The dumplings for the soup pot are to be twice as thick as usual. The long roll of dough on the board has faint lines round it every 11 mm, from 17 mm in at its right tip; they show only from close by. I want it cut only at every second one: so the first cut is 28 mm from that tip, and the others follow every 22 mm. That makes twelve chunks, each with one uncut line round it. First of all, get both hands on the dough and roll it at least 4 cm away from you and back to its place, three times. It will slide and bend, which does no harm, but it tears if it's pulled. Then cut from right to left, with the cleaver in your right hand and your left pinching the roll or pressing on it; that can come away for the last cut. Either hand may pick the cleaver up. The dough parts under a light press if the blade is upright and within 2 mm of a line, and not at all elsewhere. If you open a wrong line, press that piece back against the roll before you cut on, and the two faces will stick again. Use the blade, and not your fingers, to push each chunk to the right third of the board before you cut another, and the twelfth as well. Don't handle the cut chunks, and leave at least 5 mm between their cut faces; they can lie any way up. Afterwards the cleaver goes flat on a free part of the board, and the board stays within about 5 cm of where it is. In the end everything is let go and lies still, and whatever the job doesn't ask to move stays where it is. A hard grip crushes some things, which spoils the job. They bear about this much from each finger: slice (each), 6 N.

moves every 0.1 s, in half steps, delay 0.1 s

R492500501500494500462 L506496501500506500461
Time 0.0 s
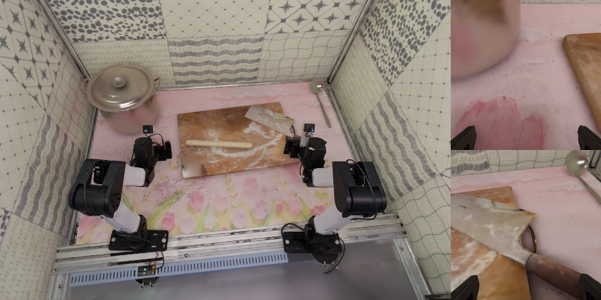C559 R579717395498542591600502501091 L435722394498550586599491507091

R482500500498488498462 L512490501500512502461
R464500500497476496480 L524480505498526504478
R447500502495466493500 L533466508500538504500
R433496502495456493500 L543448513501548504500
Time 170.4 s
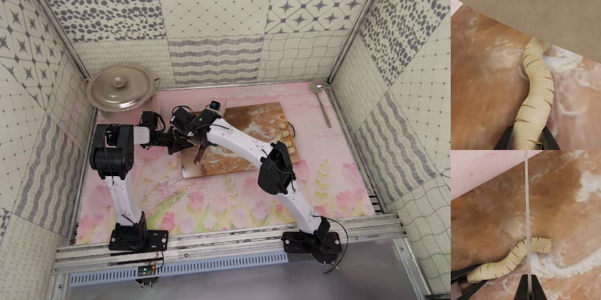C559 R491700390519578560594502467003 L471725394586547521527494404025

R519512496500502486498
R512506499501502492498
R506502501
hold
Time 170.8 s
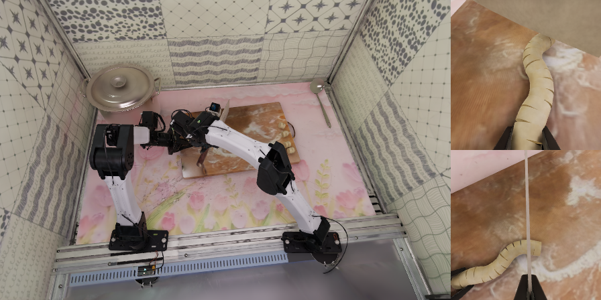C559 R493701389524576560594497467003 L471725394586547521527494404025

hold
hold
hold
R500504500
R500510500
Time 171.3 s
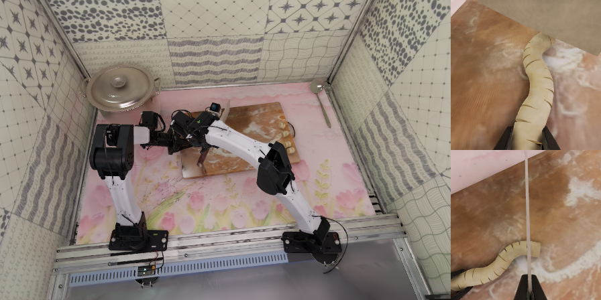C559 R494701389524576560594496466003 L471725394586547521527494404025

R500512500
R498506502
R496502503
R498502504499500506498
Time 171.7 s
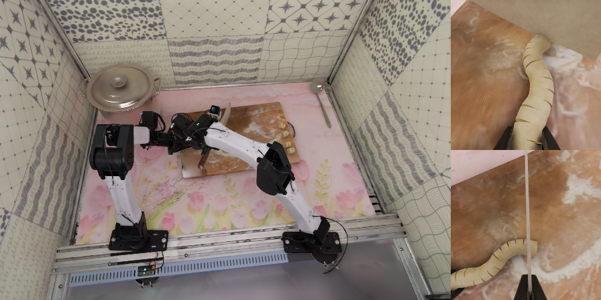C559 R494704388527575561594493467003 L471725394586547521527494404025

R496502503499500508498
R494502501497500510498
R494502501497500510498
R494500501497500510498
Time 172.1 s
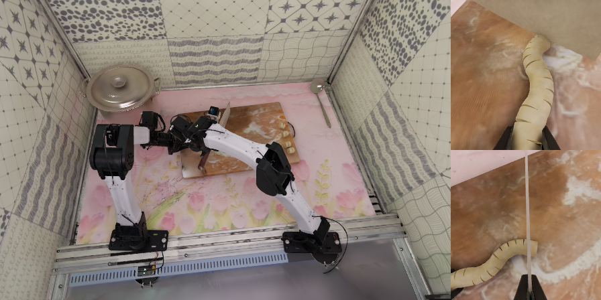C559 R494704388527574562594493467003 L471725394586547521527494404025

R494500501497500510498
R494500501497500510498
R494500501497500510498
R494500501495500509498
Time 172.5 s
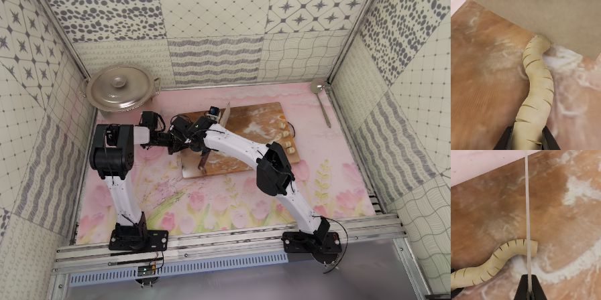C559 R494704388527574562594493467003 L471725394586547521527494404025

R494500501495500509498
R494502501497500508498
R492502499497500506498
R492502499
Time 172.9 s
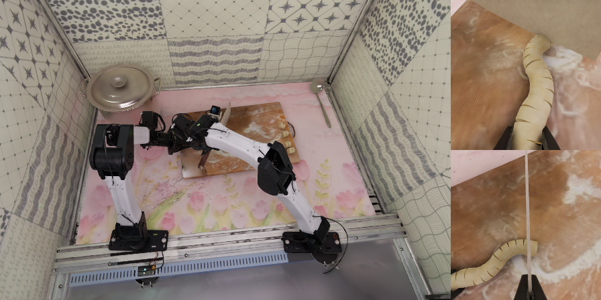C559 R494704389526575560594495467003 L471725394586547521527494404025

R492502499
R492502499
R496492498
R500482496
R498478498
R498476498
R496478498
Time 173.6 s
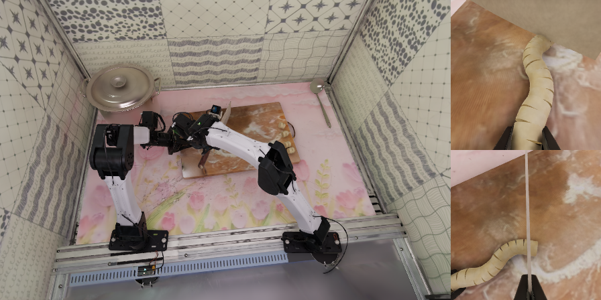C559 R495703389524577559594497466003 L471725394586547521527494404025

R500482498
R500486498505498495498
R506486501505500491498
R506490501505500489498
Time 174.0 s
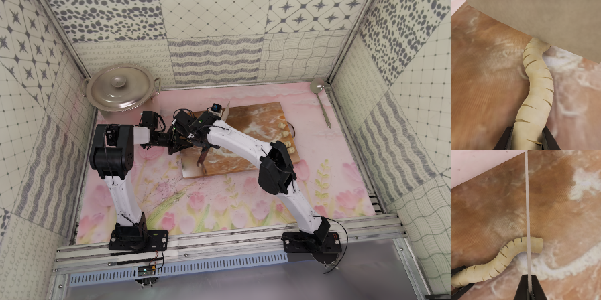C559 R493703389521579558594500466003 L471725394586547521527494404025

R506496501505500489498
R510506499506500487498
R512512499506500485498
R512516499506500485498
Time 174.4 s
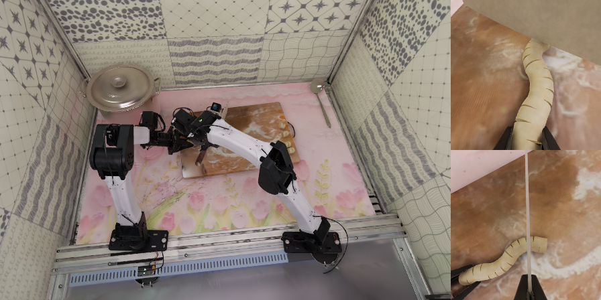C559 R492702390519579558594503466003 L471725394586547521527494404025

R514514498504500482498
R516508498504500482498
R517506496504500482498
R517506496504500482498
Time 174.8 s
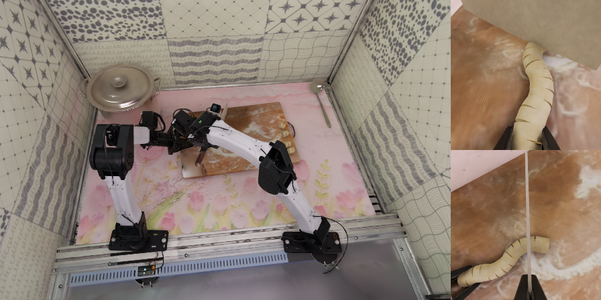C559 R492703390519579558594503466003 L471725394586547521527494404025

R517506496504500482498
R517506496504500482498
R517506496504500482498
R516506498504500484498
R514504500503502488498
R514502502501502490498
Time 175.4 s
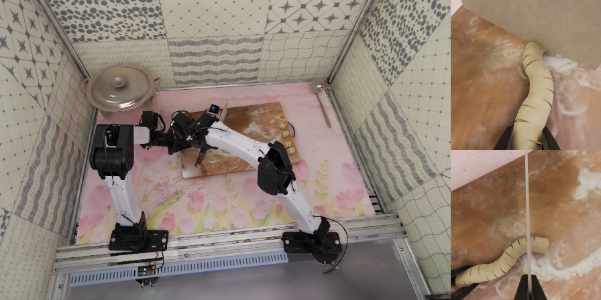C559 R491704389521577560594500467003 L471725394586547521527494404025

R514502502501502492498
R514500502501502494498
R512500501
R510500499
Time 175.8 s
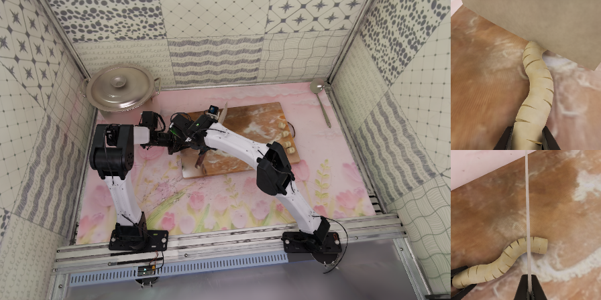C559 R491704389522576561595499467003 L471725394586547521527494404025

R510498499
R508498499
R508498499
R508500499
R508500499
R508498499
R508498499
R508498499
R508498499
R506498499
R506498499
R502488500
R500480502
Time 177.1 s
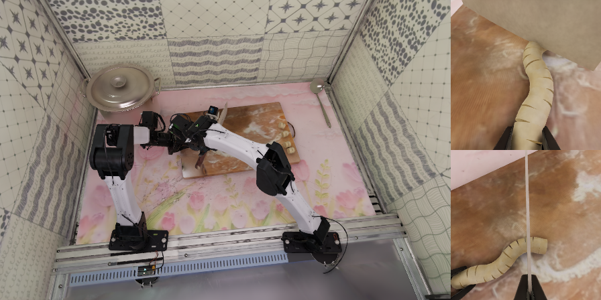C559 R491704389522576561595498467003 L471725394586547521527494404025

R500476502
R493478505
R487486510503500506498
R484490512505500509498 L496500503
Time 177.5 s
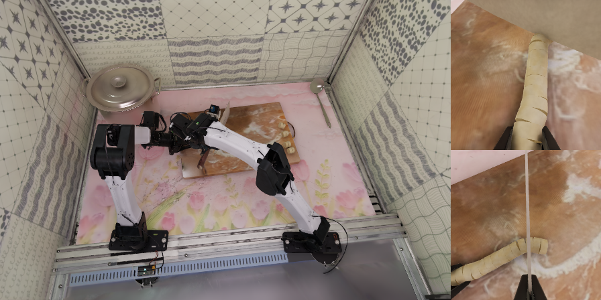C559 R495702387527577558594492468003 L472725393586547520525494403025

R480490514507500511498 L496500503
R466488514510498517498 L498500502
R458488511512498518498 L498500502
R458488511512498520498
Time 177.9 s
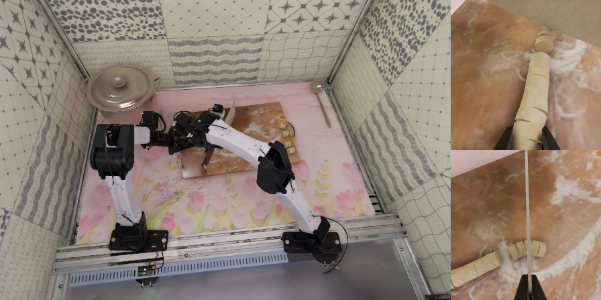C559 R498703388531577556593487466003 L472725393586547520526494404025

R458484511512496520498
R461484509512496520498
R459482509512496520498
R461480507511496522498
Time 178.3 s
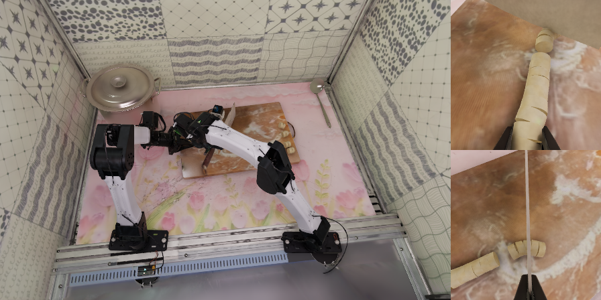C559 R498704388531576557593487466003 L472725393586547520526494404025

R461484505509496521498
R463488506509496521498
R463492506509496521498
R461496505510496519498
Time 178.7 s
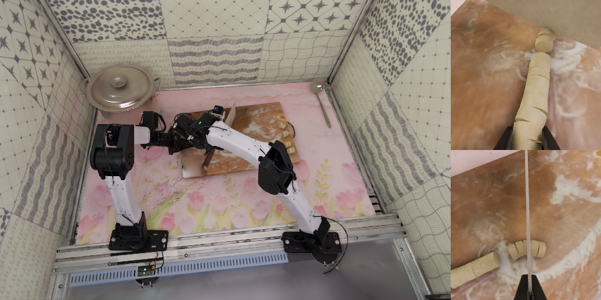C559 R499704388530576558593489466003 L472725393586547520526494404025

R461500507508496519498
R461502507506496519498
R461502507506496519498
R461500507506496519498
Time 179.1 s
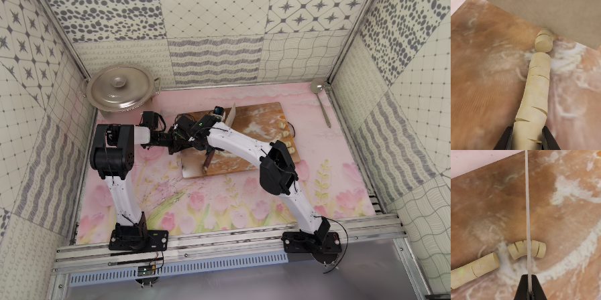C559 R499704387530575559593489466003 L472725393586547520526494404025

R461500507504496519498
R461500507504496519498
R459500507504496519498
R461500507504498519498
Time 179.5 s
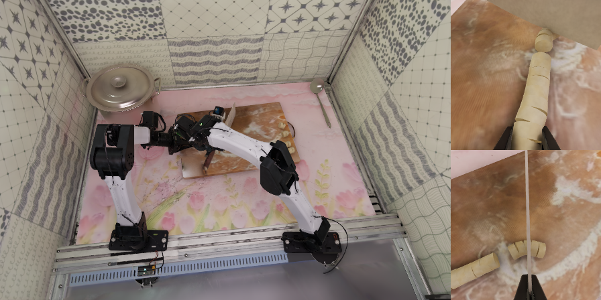C559 R499704387530575559593489466003 L472725393586547520526494404025

R463500508504498517498
R465500506504498517498
R467500506504498517498
R469500508504500515498
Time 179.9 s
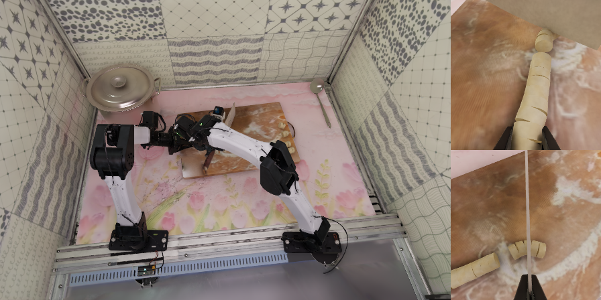C559 R499704388530575559594489466003 L472725393586547520526494404025

R471500509504500515498
R473500509504500515498
R477502507503500512498
R484502502501500508498
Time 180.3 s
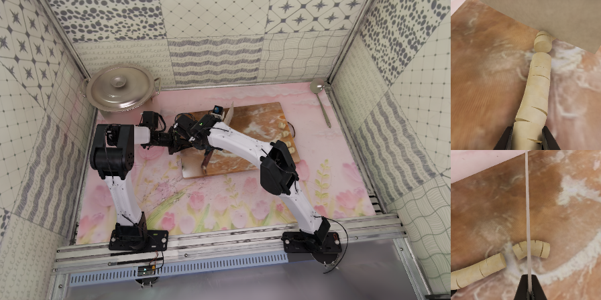C559 R497704388526576560594494466003 L472725393586547520526494404025

R488500501
R490500501
R492502499
hold
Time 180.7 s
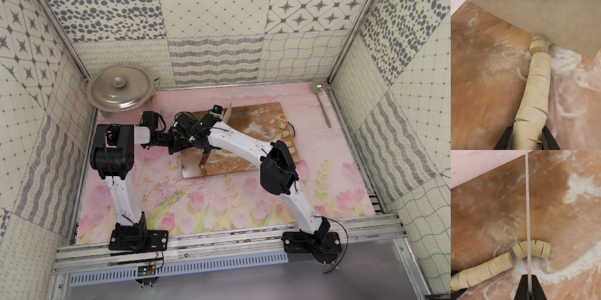C559 R495704389523576560594498466003 L472725393586547520526494404025

R504502497
R504500497
R504500497
R504502497
R504500497
R504500497
R504500497
R504500497
R504500497
R500492498
R496482500
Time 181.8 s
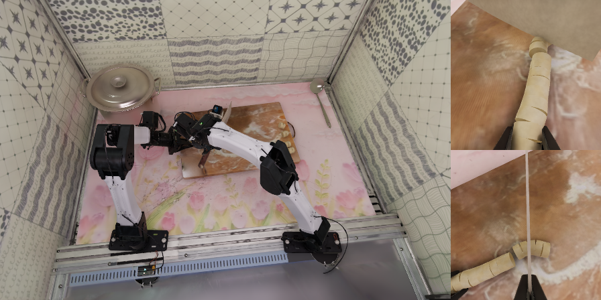C559 R495704389523576560594498466003 L472725393586547520526494404025

R498478500
R504478499
R519484496499502494498
R524488499499502492498
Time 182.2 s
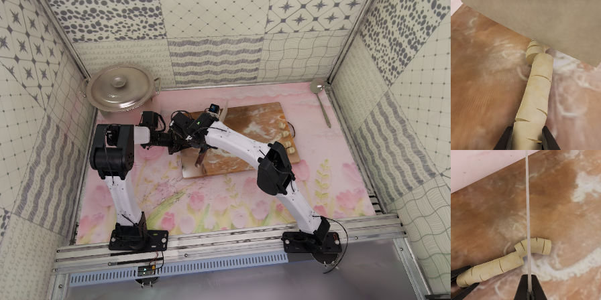C559 R491702389520577560595501467003 L471725393586547521526494404025

R530490500499502490498
R536488502501504488498
R538488503501504488498
R540488501501504488498
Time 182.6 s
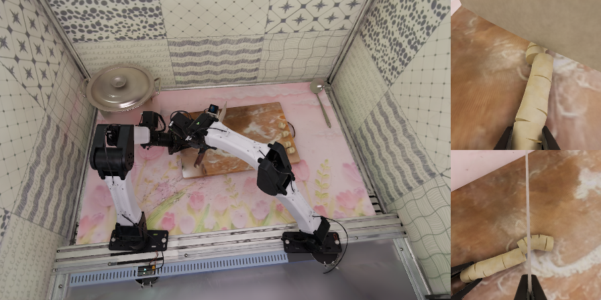C559 R491703388520578560595501468003 L471725393586547521526494404025

R540488501501504488498
R542484501501504488498
R544482499501504488498
R546482500501504488498
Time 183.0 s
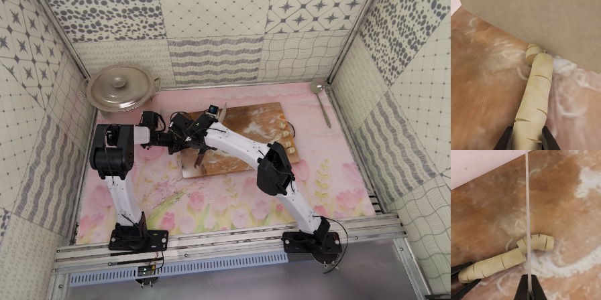C559 R491703388520577560595501468003 L471725393586547521526494404025

R548482500501504488498
R548480500499504488498
R548486500499504488498
R551490498499504488498
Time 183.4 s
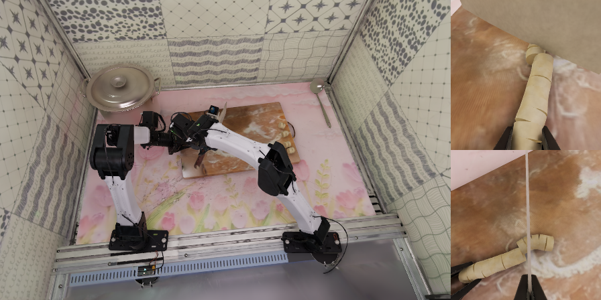C559 R491704388519577561595502468003 L471725393586547521526494404025

R551494498499504488498
R548498500499504488498
R546500500498504486498
R546504502498504486498
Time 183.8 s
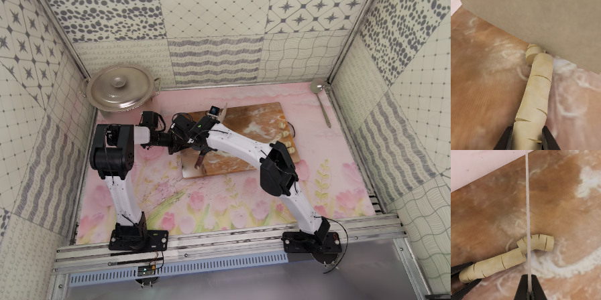C559 R491704388518577562595504468003 L471725393586547521526494404025

R546504502498504486498
R548504500496504483498
R548502500496504483498
R547502498494502485498
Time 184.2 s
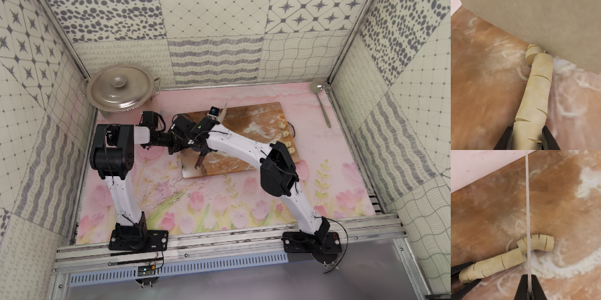C559 R491704388518576562595504468003 L471725393586547521526494404025

R547502498496502485498
R547502498494504483498
R540502499496502485498
R538502499494502485498
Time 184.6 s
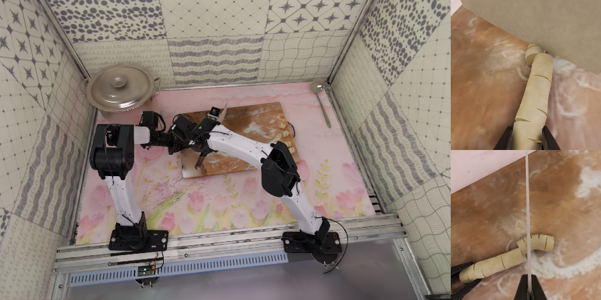C559 R491704388518576563595505468003 L471725393586547521526494404025

R538502499494502485498
R537502496494502485498
R537502496494502485498
R535502496496502485498
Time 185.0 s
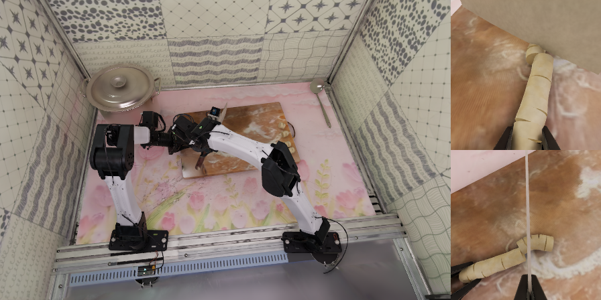C559 R492704388517576562595505468003 L471725393586547521526494404025

R533502496496502485498
R527504495496502487498
R521504494497502490498
R515504494497500490498
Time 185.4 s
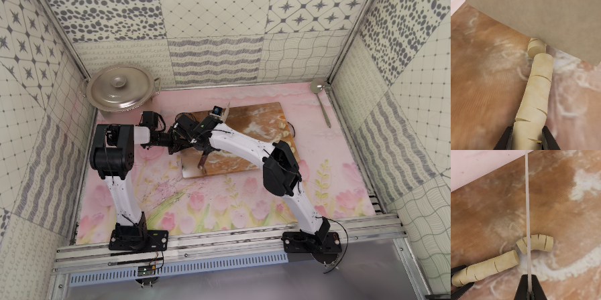C559 R494704388520577561594502467003 L471725393586547521526494404025

R513504496499500492498
R509502495499500494498
R504504497
R502502496
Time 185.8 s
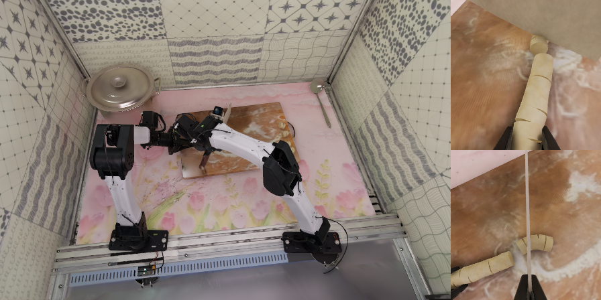C559 R495704388522576561594499467003 L471725393586547521526494404025

hold
hold
R488502501
R482500502501498508498
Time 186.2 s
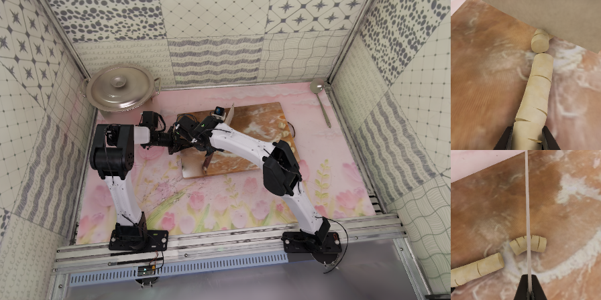C559 R498704387526576560594494467003 L471725393586547521526494404025

R480500502503498508498
R480500502503498508498
R479500504503500508498
R481500504503500508498
R486490502503500508498
R490480501503500508498
R490476501503500508498
R490472501503500508498
R492474499503500508498
R492476499503500508498
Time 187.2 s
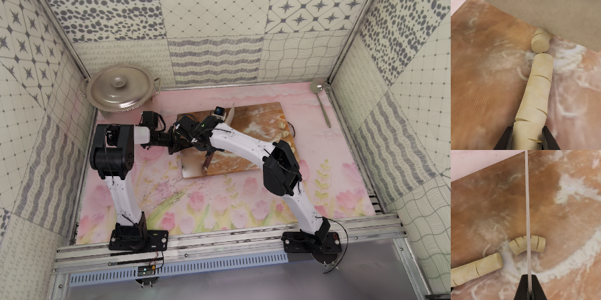C559 R499704387527576560594493467003 L471725393586547521526494404025

R492478499503500508498
R492478501503500510498
R492478499503500510498
R494478499505500511498
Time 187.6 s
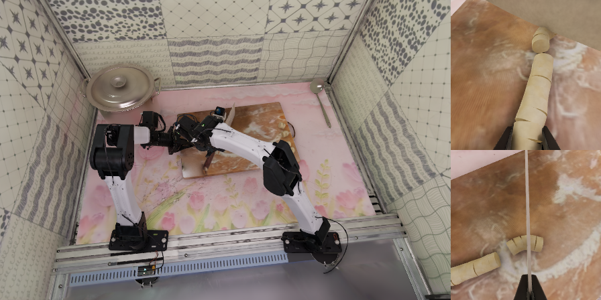C559 R499704387527576559594493467003 L471725393586547521526494404025

R494482499505500511498
R492484501504500513498
R492486501504500513498
R490490501504500513498
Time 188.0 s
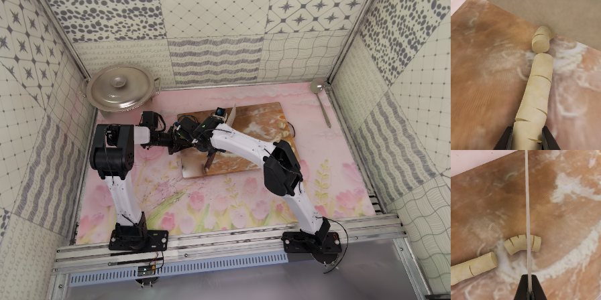C559 R500704386527576559594492467003 L471725393586547521526494404025

R490492503505500511498
R490496503503500510498
R490496503503500510498
R490496503503500510498
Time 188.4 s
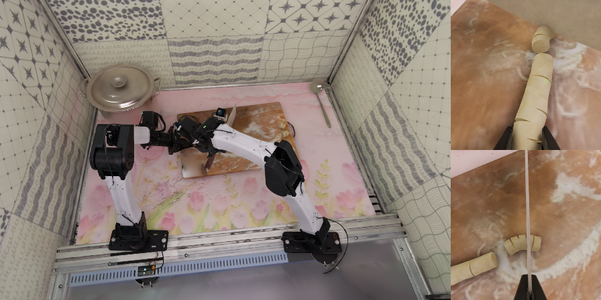C559 R500704386527576560594493467003 L471725393586547521526494404025

R490496503503500508498
R488496503503500508498
R490494503503500508498
R488494503503500508498
R490496503503500508498
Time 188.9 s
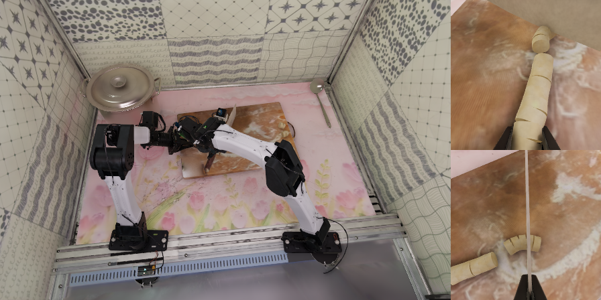C559 R500704386526576560594494467003 L471725393586547521526494404025

R490496503501500508498
R490496503501500508498
R490494503501500506498
R490496503501498506498
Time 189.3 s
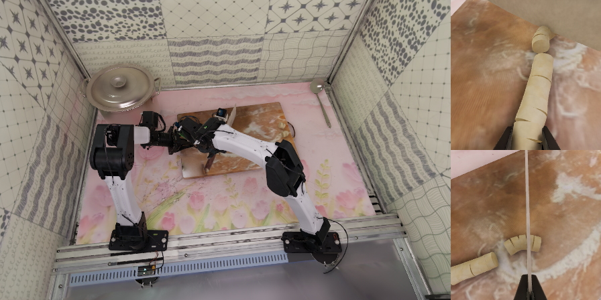C559 R500704386526576560594494467003 L471725393586547521526494404025

R490496503501498506498
R492496503
R494492501
R494492499
R494492499
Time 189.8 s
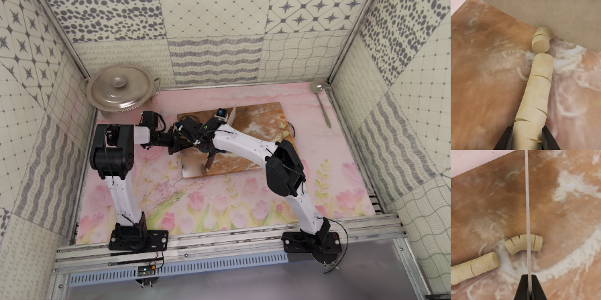C559 R500705386525577559594495467003 L471725393586547521526494404025

R494492499
R496492501
R498492502
R498492502
R498492502
R498492502
R500492504
R500494504
R500494504
R498494502
R500494502
R502494502
R502494502
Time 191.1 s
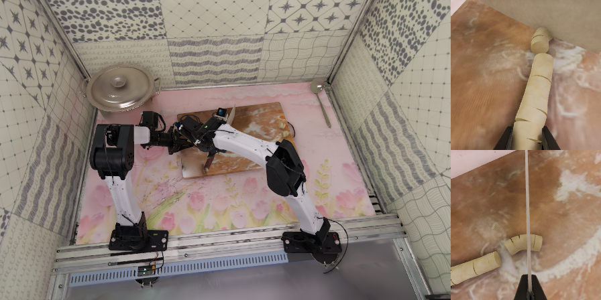C559 R499705387523577560594497467003 L471725393586547521526494404025

R504496500
R504496500
R504496500
R502500502
R498502502
R498506504
R498508504
R500514502
R500518502
R502524502
R504530500
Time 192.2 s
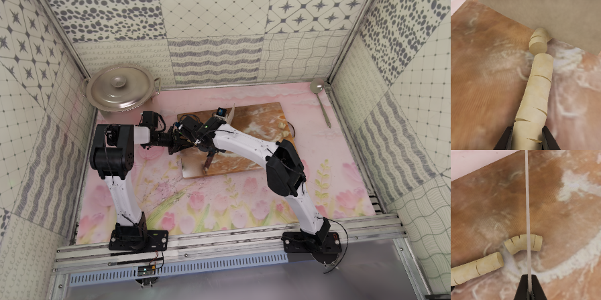C559 R499705387523577560594498467003 L471725393586547521526494404025

R504530499
R504528499
R504528500
R504528500
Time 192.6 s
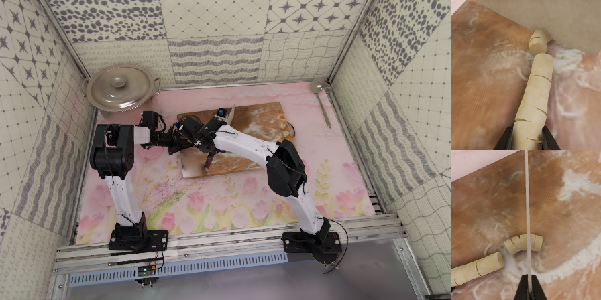C559 R499705387522576561594499467003 L471725393586547521526494404025

R504526499
R504526499
R504526499
R504524499
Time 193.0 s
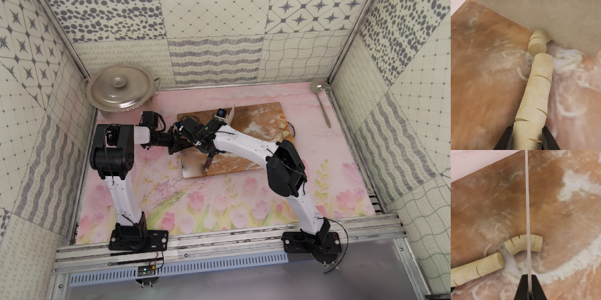C559 R499706387523575562594499467003 L471725393586547521526494404025

R500522496
R500520496494500497498
R500518496494500497498
R500518496494500497498
R500518496494500497498
R500518496
R500518498
R498516498
R498514498
R498514498
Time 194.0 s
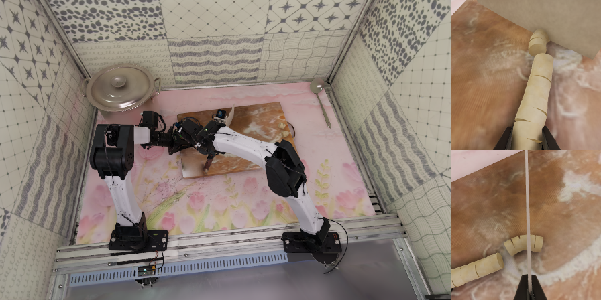C559 R499707387523575562594498467003 L471725393586547521526494404025

R498512498
R498504498
hold
hold
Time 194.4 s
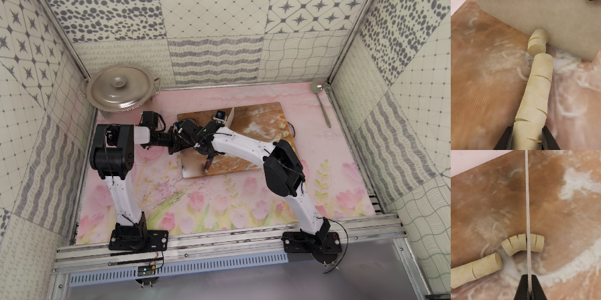C559 R499708387524575561594497467003 L471725393586547521526494404025

R499498496
R499498496
R499498496
R499498496
hold
R502498498 L500500500500500500520
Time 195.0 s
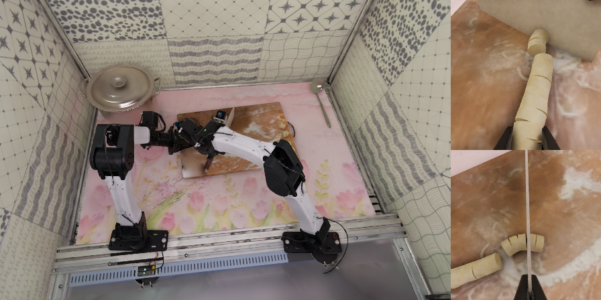C559 R499708387524576561594497467003 L471725393586547521526494404025

R504496499500498500498 L500500500500500500520
R508496499500494500498 L500500500500500500512
R510494497500492500498
R512494497500486500498 L502498500
